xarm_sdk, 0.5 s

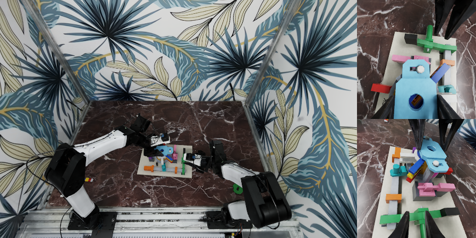R 252 -118 79, 27 83 -48, 95 -16 27, 22. L 300 12 107, 4 -64 -77, -100 -7 1, 54. Camera -113 -65 890, 62 -1 -79, -1 -100 1
right.set_servo_cartesian([252.0, -118.3, 79.5, 150.9, -56.8, 105.5])
right.set_gripper_position(205)
left.set_servo_cartesian([300.4, 12.2, 107.2, 179.3, -39.7, -85.4])
left.set_gripper_position(494)

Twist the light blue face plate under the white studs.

right.set_servo_cartesian([252.0, -118.1, 79.7, 150.9, -56.8, 105.5])
right.set_gripper_position(209)
left.set_servo_cartesian([299.0, 21.7, 103.6, 178.6, -37.9, -97.0])
left.set_gripper_position(373)
